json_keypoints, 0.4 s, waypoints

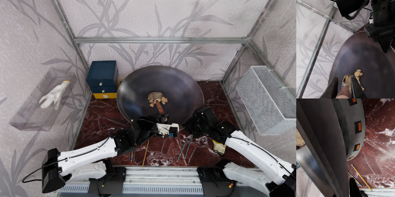R 226 -127 163, 43 46 -78, -71 -37 -60, 6. L 209 -11 307, 68 -71 -21, -47 -20 -86, 19. Camera -117 70 881, 60 1 -80, 1 -100 -1
{"right": {"points": [174.3, -182.3, 256.4, 234.7, -122.4, 170.7, 216.6, -131.8, 155.2]}, "left": {"points": [127.8, 73.4, 332.2, 200.0, -15.1, 290.5, 218.3, -7.4, 324.2]}}

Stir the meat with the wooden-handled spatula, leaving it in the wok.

{"right": {"points": [174.2, -182.2, 256.4, 232.8, -123.6, 169.0, 218.7, -130.9, 156.9]}, "left": {"points": [127.1, 73.1, 331.7, 204.1, -12.9, 297.3, 213.4, -9.1, 314.6]}}
